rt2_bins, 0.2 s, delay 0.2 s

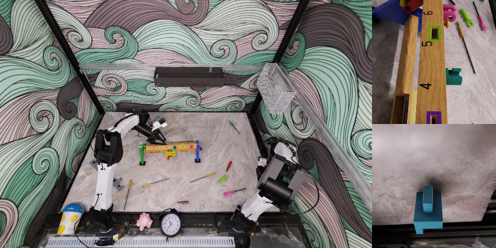R 162 -459 92, -34 1 -94, -5 -100 0, 58. L 393 66 127, -27 -82 -50, -85 -4 53, 51. Camera -134 -53 896, 65 -1 -76, 0 -100 1

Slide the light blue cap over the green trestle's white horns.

0 121 131 118 129 129 130 98 128 128 128 128 128 128 115
